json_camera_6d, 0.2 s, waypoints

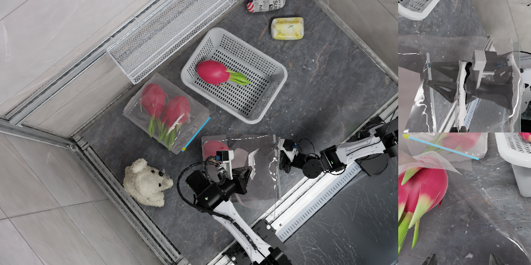R 266 71 1270, -87 -27 42, 44 -82 37, 46. L 163 123 1120, 72 -47 51, 58 0 -82, 2. Camera 1351, 0 -14 -99
{"right": {"position": [0.266, 0.071, 1.270], "rotation": [-0.243, -0.507, -0.827, 0.438, -0.818, 0.373], "gripper": 0.046}, "left": {"position": [0.163, 0.123, 1.120], "rotation": [-0.389, -0.881, -0.270, 0.575, -0.003, -0.818], "gripper": 0.002}}

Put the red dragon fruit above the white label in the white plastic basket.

{"right": {"position": [0.249, 0.091, 1.256], "rotation": [-0.082, -0.566, -0.820, 0.463, -0.750, 0.472], "gripper": 0.046}, "left": {"position": [0.163, 0.122, 1.120], "rotation": [-0.389, -0.881, -0.270, 0.575, -0.003, -0.818], "gripper": 0.000}}
